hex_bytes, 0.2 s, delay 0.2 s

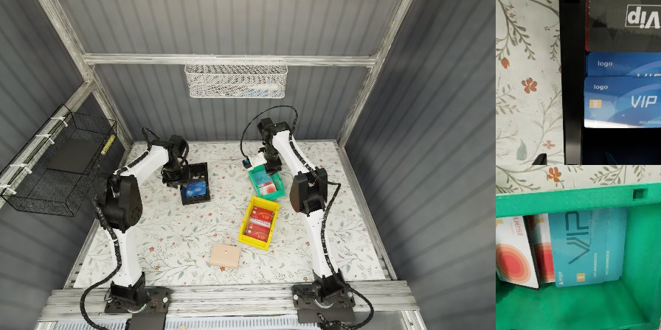R 91 755 611, -3 99 13, -28 -14 95, 66. L -282 784 535, -1 100 6, 99 0 17, 37. Camera 871, 0 77 64, 100 0 0

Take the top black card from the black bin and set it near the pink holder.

7FF7FE7FB8097FE7FF51B8008008008008008009A4
